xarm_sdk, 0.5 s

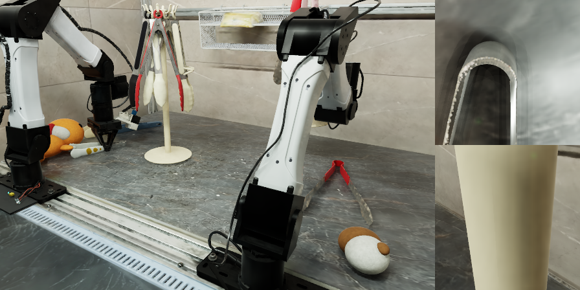R 539 -181 183, 69 72 -5, 72 -69 2, 17. L 265 341 13, -2 1 -100, -29 -96 0, 4. Camera -374 -458 372, 80 49 -34, 53 -85 0
right.set_servo_cartesian([539.0, -181.4, 183.1, 156.8, -86.7, 69.2])
right.set_gripper_position(149)
left.set_servo_cartesian([265.3, 341.4, 13.1, -179.9, 1.3, -16.8])
left.set_gripper_position(33)

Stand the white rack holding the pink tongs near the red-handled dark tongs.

right.set_servo_cartesian([489.9, -178.1, 230.9, 81.7, -89.0, 126.0])
right.set_gripper_position(0)
left.set_servo_cartesian([264.4, 340.4, 9.2, -179.9, 1.0, -16.9])
left.set_gripper_position(0)
